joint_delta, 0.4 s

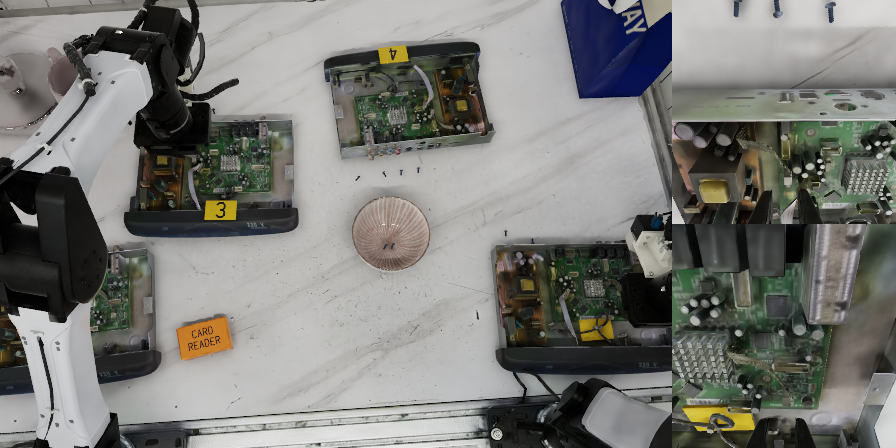R joints -39 79 41 -54 0 -36, 147 -426 42, -4 1 -100, -6 -100 -1, 15. L joints -14 131 110 -69 0 -11, 434 201 51, 0 0 -100, -5 -100 0, 16. Camera 39 -1 833, 32 -2 -95, -7 -100 0

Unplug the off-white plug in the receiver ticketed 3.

R545402617337450555501 L499503487507500499501
